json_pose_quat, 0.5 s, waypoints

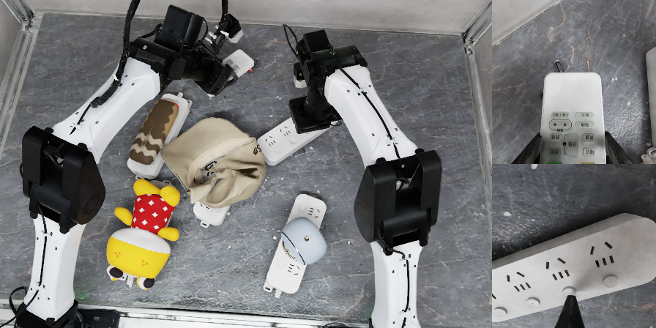R 446 -163 56, 3 1 -100, 31 -95 0, 0. L 546 34 100, 41 -48 -77, -70 -71 7, 54. Camera 60 -44 841, 34 2 -94, 6 -100 0
{"right": {"position": [0.446, -0.163, 0.056], "rotation": [0.003, -0.988, -0.156, -0.018], "gripper": 0.000}, "left": {"position": [0.546, 0.034, 0.100], "rotation": [0.157, 0.874, -0.348, 0.300], "gripper": 0.054}}

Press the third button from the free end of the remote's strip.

{"right": {"position": [0.443, -0.164, 0.036], "rotation": [0.000, -0.988, -0.155, -0.005]}, "left": {"rotation": [0.160, 0.873, -0.349, 0.300], "gripper": 0.048}}
